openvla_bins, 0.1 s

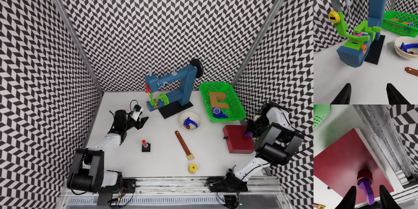R 571 181 829, 2 63 78, 84 41 -36, 40. L -83 71 861, 64 -33 70, 74 52 -42, 53. Camera 884, -2 -63 -78

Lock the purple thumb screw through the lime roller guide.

128 128 128 128 128 128 112 128 128 128 128 128 128 148
